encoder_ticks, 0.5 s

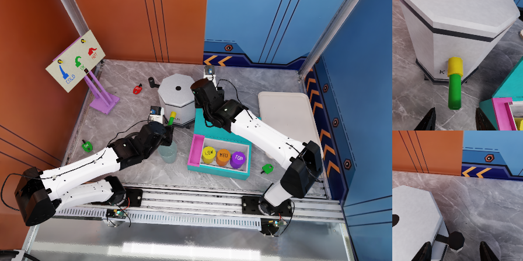R joints 48 93 82 -28 36 24, 371 -33 272, 87 9 -49, 11 -99 1, 49. L joints -49 58 37 -17 -25 -33, 254 118 170, 79 -26 -55, -18 -96 21, 44. Camera -141 -9 913, 46 1 -89, 6 -100 2
2597,3106,2986,1731,2453,2321,49,1489,2706,2465,1858,1768,1674,44

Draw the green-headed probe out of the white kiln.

2597,3106,2986,1731,2453,2321,50,1523,2766,2451,1963,1801,1705,45
